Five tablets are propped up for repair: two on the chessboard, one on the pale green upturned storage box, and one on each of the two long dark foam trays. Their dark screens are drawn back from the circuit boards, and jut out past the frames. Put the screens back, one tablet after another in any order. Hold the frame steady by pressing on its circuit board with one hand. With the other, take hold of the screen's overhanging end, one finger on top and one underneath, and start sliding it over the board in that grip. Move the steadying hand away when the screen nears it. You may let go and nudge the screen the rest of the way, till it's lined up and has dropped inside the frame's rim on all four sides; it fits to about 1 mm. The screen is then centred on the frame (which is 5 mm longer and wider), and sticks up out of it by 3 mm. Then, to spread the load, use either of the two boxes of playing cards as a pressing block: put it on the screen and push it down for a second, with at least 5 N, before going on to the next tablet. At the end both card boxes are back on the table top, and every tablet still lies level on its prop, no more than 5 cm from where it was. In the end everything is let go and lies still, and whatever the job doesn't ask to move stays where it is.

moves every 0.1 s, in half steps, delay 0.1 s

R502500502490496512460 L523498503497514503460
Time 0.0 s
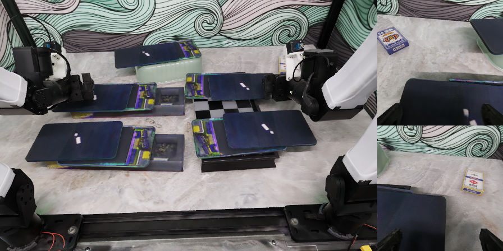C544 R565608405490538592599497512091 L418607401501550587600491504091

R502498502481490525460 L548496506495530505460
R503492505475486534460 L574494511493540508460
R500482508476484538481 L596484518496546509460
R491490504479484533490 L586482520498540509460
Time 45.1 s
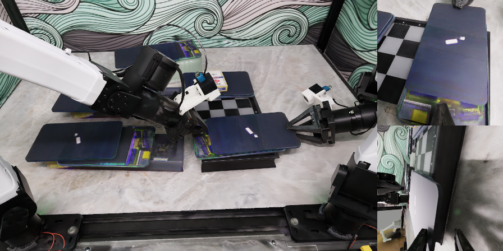C544 R560618363408537514539590517032 L509608356572567521528500404000

R508476500483510516500 L505486505502500498500
R531476503485510516500 L498492502498500502500
R532480507486518501500 L491498498497500507500
R528486506484524485500 L482508494494500510500
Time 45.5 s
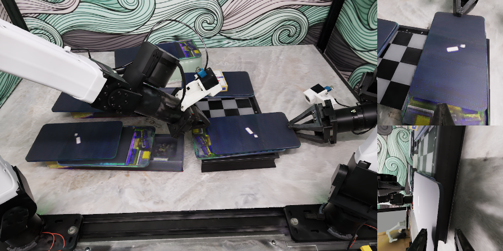C544 R562617363408535515537592512032 L510605357573564522528501404000

R514490499481526471500 L477516489491500514500
R517494504484528463500 L475520489491500514500
R521504512481532461500 L476518491491500516500
R523510513479534462500 L474518491491500516500
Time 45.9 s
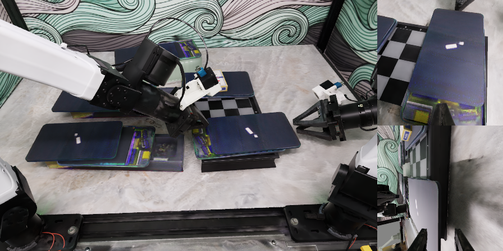C544 R565614363416549523551586503032 L509606356571567521528500404000

R525512513479536460500 L474516491491500516500
R528510514481536459500 L472518492491500516500
R530510516480538457468 L476516493495502513500
R532510516482540457468 L480516494496502511500
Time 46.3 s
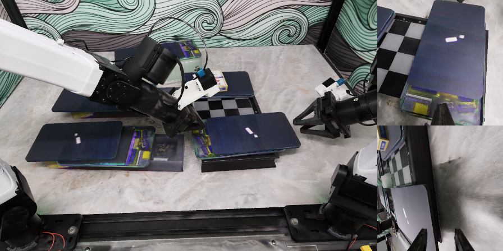C544 R567615363432567529567573489023 L507606356568571519529498404000

R534510515482540457487 L485514495498502509500
R536510517484540456500 L487510497497502507500
R530510516484542456500 L489510496497502507500
R524512515486542456500 L489510496499502506500
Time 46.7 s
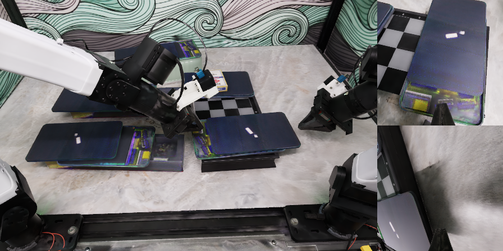C544 R568616363452582531579556474000 L506607355567572518529497404000

R519508512488542454500 L491508498
R519506514492544453500 L494504499
R521504514494546452500 L496504499
R521502514494548452500
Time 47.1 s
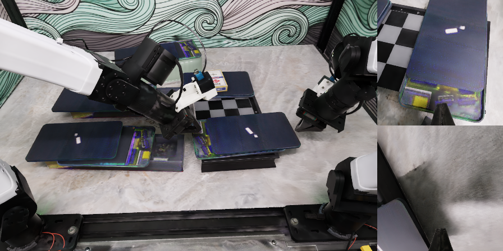C544 R567617362475593528585535461000 L505608355565574517528498404000

R526500515495548450500
R526496517495548450500
R527490521500540463500
R527486521505532476500
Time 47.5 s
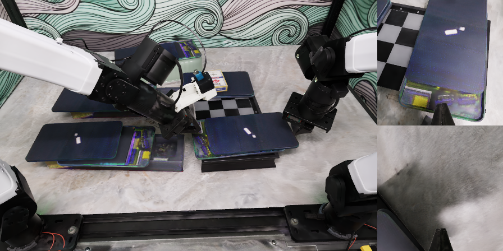C544 R566619362500597523585512448000 L505608355565574517528498404000

R524486517508522488500
R518486517508516492500
R514486517507510494500
R510486518507508494500
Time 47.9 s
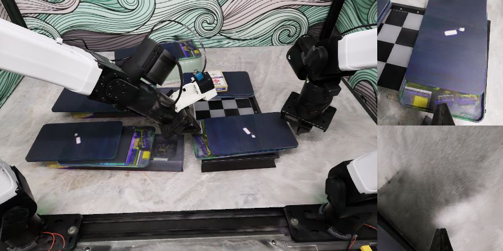C544 R568619362508597522581507441000 L505608355565574517528498404000

R508488517507506496500
R505492511505504497500
R503498505
R501498506
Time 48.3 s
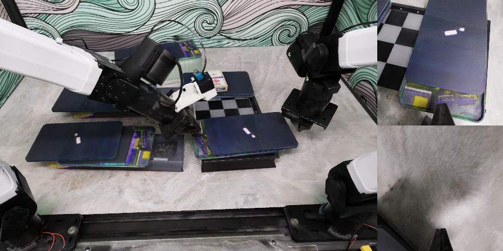C544 R569618363511596524579506439000 L505608355565574517528498404000

R499498504
R499498504
R499500504
R499500504
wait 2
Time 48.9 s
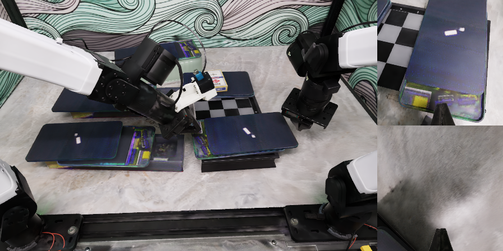C544 R569617364511596525579507439000 L505608355565574517528498404000

hold
hold
R488500513
R479500525
R478500523
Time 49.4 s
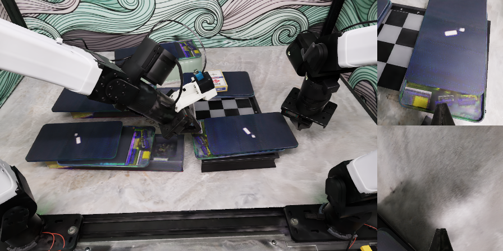C544 R569617365511596525579507439000 L505608355565574517528498404000

R482500512
R490498500
R491498498
R493498497
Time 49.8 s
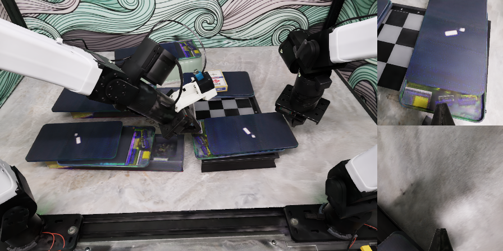C544 R566618367511596525579507439000 L505608355565574518528498404000

R493500497
R482500494
R471500490
R465500489
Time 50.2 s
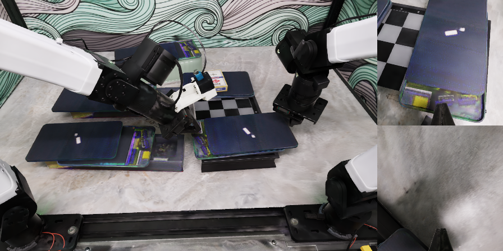C544 R565617368511596526579508439000 L505608355565574518528498404000

R466504487
R481506486494504501500
R484506483494504501500
R484506483494502501500
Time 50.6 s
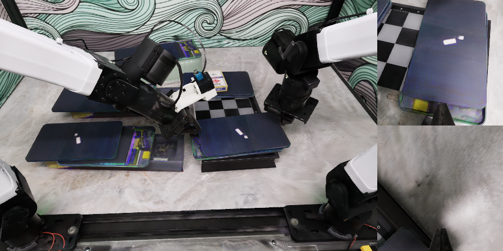C544 R560617368511595528579508440000 L505608355565574518528498404000

R482506481494502501500
R480506482494500501500
R482508481492502500500
R479508480492500500500
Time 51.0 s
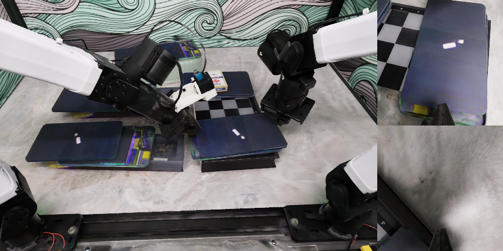C544 R558616368511595528579509439000 L505608355565574518528498404000

R483508479492502500500
R488508480492500502500
R494508481492500502500
R496508482492500502500
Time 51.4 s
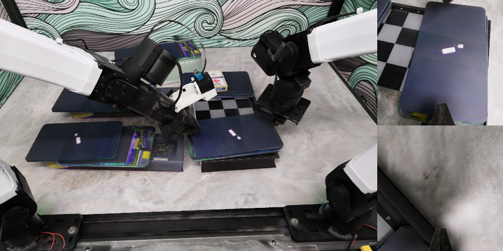C544 R556616367512595528579508439000 L505608355565574518528498404000

R496508482492500502500
R496508482492500502500
R496508482492500502500
R497508484494498501500
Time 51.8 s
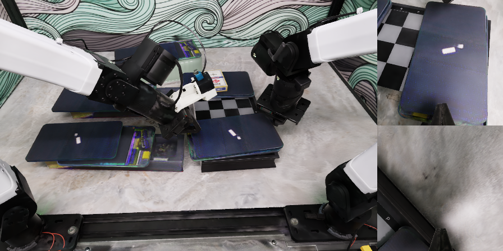C544 R556616367512595528578509438000 L505608355565574518528498404000

R497506486494498501500
R500506490
R503504493
R503504495
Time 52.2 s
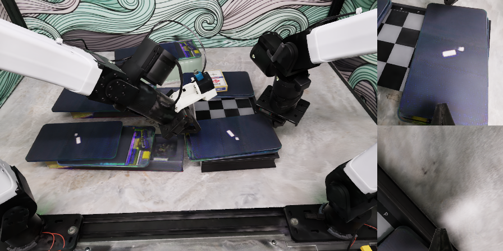C544 R555617366510596526579508439000 L505608355565574518528498404000

R503504497
R504504499
R502502500
hold
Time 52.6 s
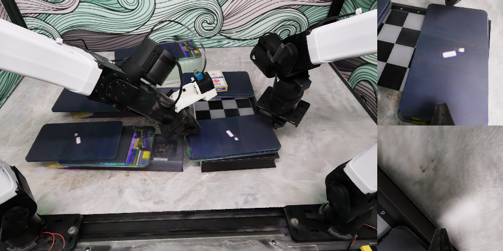C544 R555617365510596525579508439000 L505608355565574518528498404000

hold
L483500508495500515500
L468500515490500531500
L451500527489500541500
L445506530487502544500
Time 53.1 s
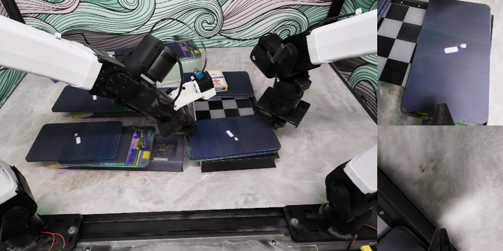C544 R555617365510596525579507439000 L503607356561577517529498404000

L436530518484504547500
L437544503482504547500
L447542499481506545500
L457532501484504540500
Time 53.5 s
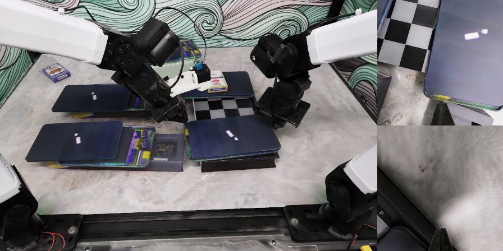C544 R555617365510596525579507439000 L496607361546588514530499404000

L464524504487504534500
L471526498491502524500
L476528495492502518500
L485532495492502512500
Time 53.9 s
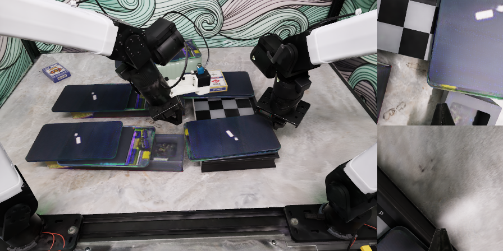C544 R555617365510596525579507439000 L493609362536593510529499404000

L489534496492502510500
L489532496494502510500
L489528496493502508500
L491524496495502507500
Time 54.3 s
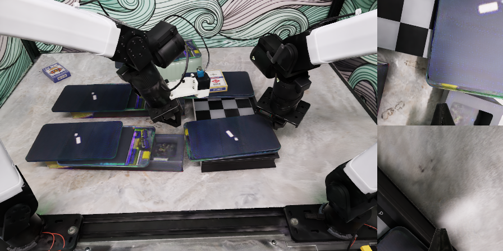C544 R555617365511596525579507439000 L492611362534594509528499404000

L491522498495502507500
L491520498495500505500
L491520498493500506500
L493518497495500505500
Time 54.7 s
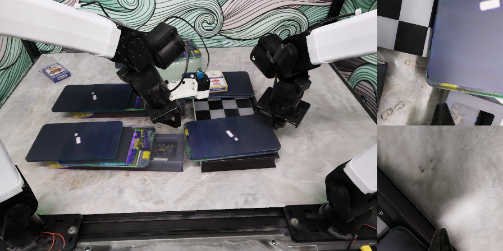C544 R555617365511596525579507439000 L492612362533594509528499404000

L495512497495500505500
L497504495
L497500497
hold
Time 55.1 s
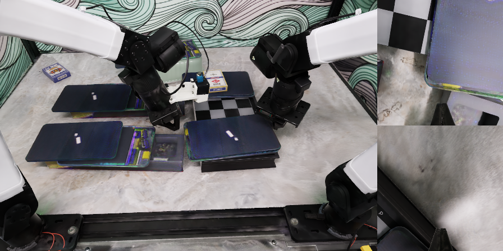C544 R555617365511596525579507439000 L491614362531595507528498404000

hold
hold
L502496502
L504496501
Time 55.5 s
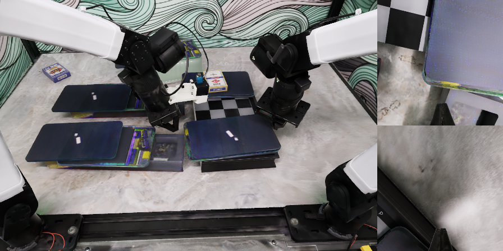C544 R555617365511596525579507439000 L490614361530595506528497404000

L505496503
L505496503
L505496503
hold
hold
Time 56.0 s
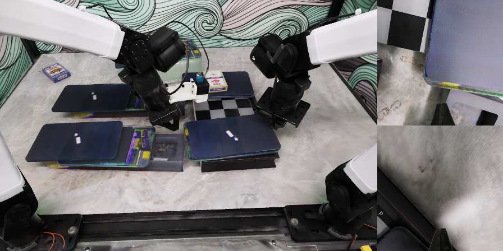C544 R555617365511596525579507439000 L491614362531595507528498404000

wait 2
L502510502
L505520503
L509522504
L513520505
L515512503
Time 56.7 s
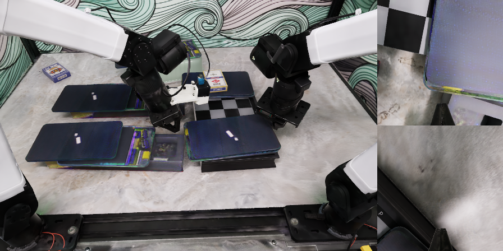C544 R555617365511596525579507439000 L491616362530595506528497404000

L519508502
L519502502
L520498506
L520498506
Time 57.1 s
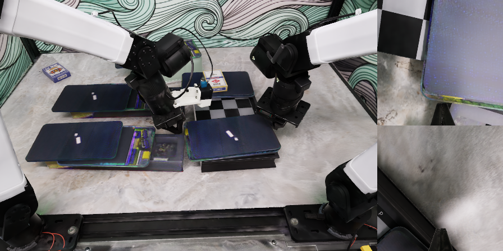C544 R555617365511596525579507439000 L493618362530595506528497404000

L520498506
L517498504
L519498502
L519496502
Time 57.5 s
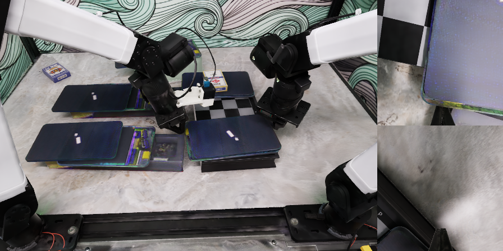C544 R555617365511596525579507439000 L494618363529596506528497404000

L517496502
L516494501503500493500
L515494501503500493500
L515494501503500493500
L516494501503500493500
L515496501503500493500
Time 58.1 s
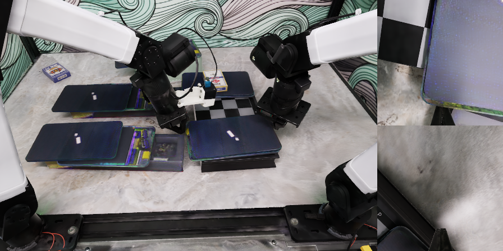C544 R555617365512596525579506439000 L494618363528596506529498404000

L515496501503502493500
L515496501503502495500
L513496501
L511496502
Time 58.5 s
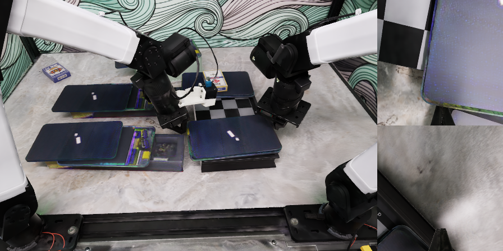C544 R556617365512596525579506439000 L495618363529596507529498404000

L507496503
L506498501
L504498501
hold
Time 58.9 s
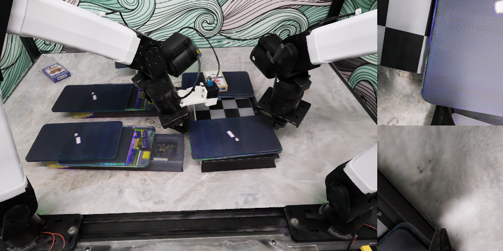C544 R555617365512596525579506439000 L496617363530595508528499404000

hold
R513476503 L487496499
R528452504 L477494497
R526438505502484500500 L463482492
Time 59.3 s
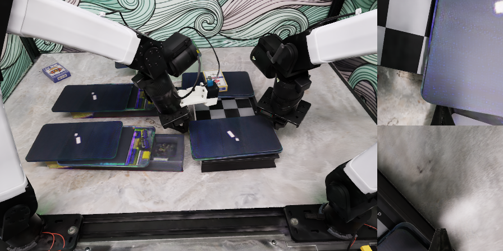C544 R556617365511596524578507438000 L497617363531595508528499404000

R523434501503466495500 L448472487
R497448513500454490500 L438460481
R476458530497452488500 L434458478496498509500
R458466550497458488500 L432470470493498514500
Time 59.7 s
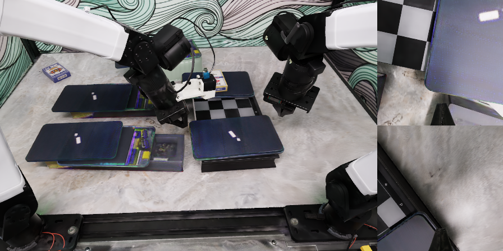C544 R556607368506596529585510449000 L496611363537592510527499404000

R451474556497462488500 L431482466491498516500
R451478556498466490500 L433488463490498519500
R469484537498476490500 L438498468490498519500
R470484539498478492540 L440500470492498518500
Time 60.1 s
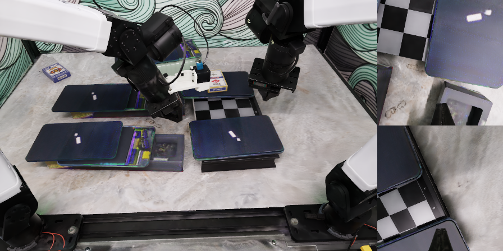C544 R547603378503596529593508465000 L493605361539592510527499404000

R464486543498476490540 L443502472492498518500
R451484558500474492540 L442500470492498518500
R466490540500480492540 L445502475492498518500
R466492540500480492540 L450508478494498518500
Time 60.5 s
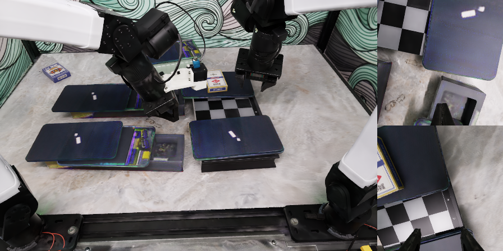C544 R539601387500595530597507476056 L491603359538592509527499404000

R463492545500478492525 L453512482494498518500
R450490560500474492508 L455512483493498516500
R464494543500478492500 L453512484493498516500
R466500540498478492500 L455512483493498516500
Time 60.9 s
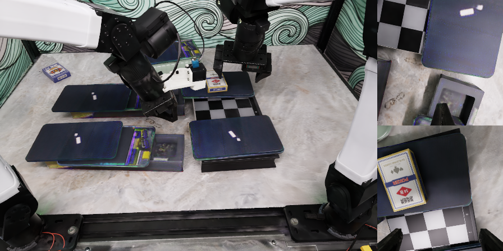C544 R532600396498595531599507486090 L490603358538592509527498404000

R464502543498476490500 L460510484495498515500
R452504560500474492500 L469508490497498513500
R464506541498478492500 L478508494498498511500
R468516533498474490500 L485506499497498507500
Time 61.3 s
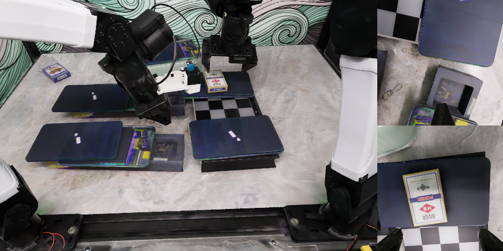C544 R524600404496595531600506496090 L486603356533594507527498404000

R472520531498472490500 L492504500
R472520533500472492500
R484532520500480492500
R496534509501488494500 L504500501
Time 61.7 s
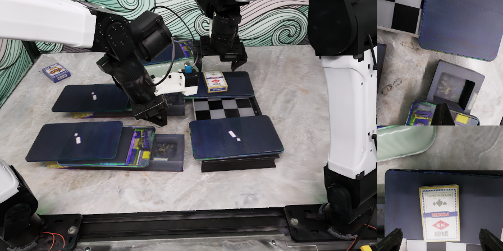C544 R519602409494595530600504508090 L485604356531595507528498404000

R499532506503494495500 L504500501
R501538504501496496500 L504500501
R502532502
R503530503
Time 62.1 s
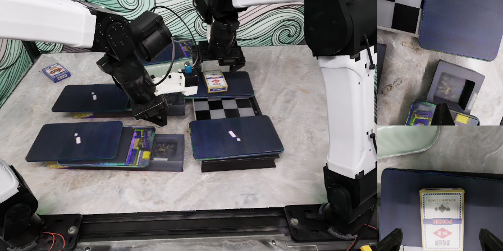C544 R518606410493595530599504510090 L485604356531595507528498404000

R503530503
R504534501
R504534501
R504534501
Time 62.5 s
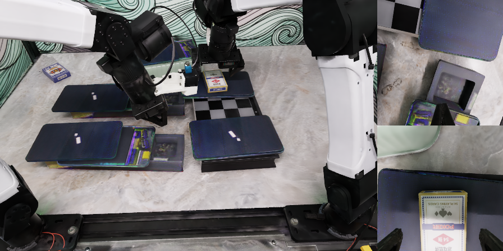C544 R518608410493595530599504511090 L485604356531595507528498404000

R504526501
R504522501
R504518499
R506516499499498494500
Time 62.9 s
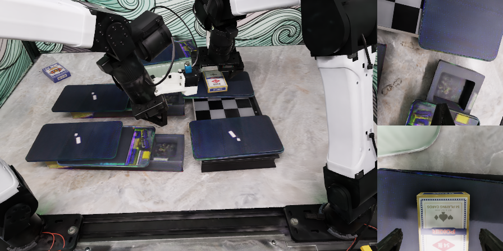C544 R518610410493595531599504511090 L485604356531595507528498404000

R506518499499498494500
R505516497499498494500
R505516497
R506510499
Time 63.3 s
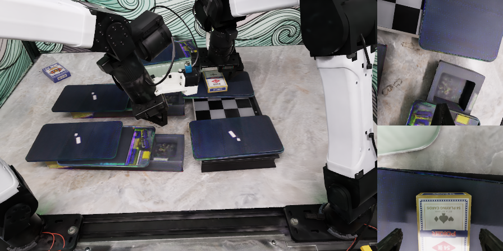C544 R518611410493595530599503511090 L485604356531595507528498404000

R505502503
R505498505
R505498503
R502498502
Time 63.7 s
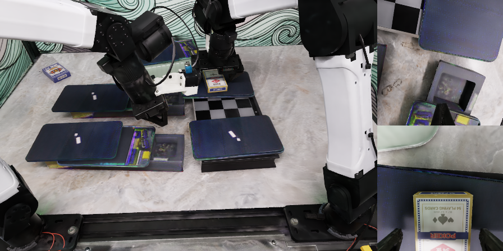C544 R518612410494595530599502512090 L485604356531595507528498404000

hold
hold
hold
R502498500500498500460 L482498500496488491532
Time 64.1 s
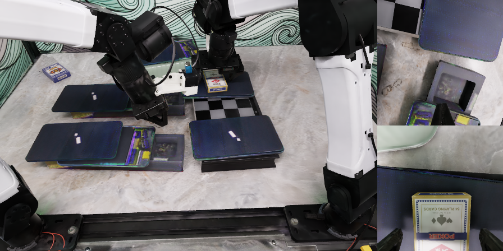C544 R518612410495595530599501512090 L485604356531595507528498404000

R504498501500498500460 L463498500491476479532
R504498501500498500474 L434496496486464472522
R502498500500498500490 L418490491485460468500
R500500498500498502490 L447486491491474475500
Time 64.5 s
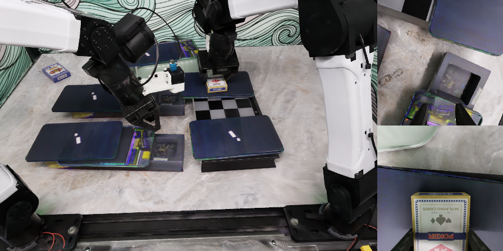C544 R519612410495595530599501513057 L477605357537593507540491409032

R500500498500498502490 L450488488490476473500
L442492488488474472500
L450498484487478478500
R500472498 L443494484487476476500
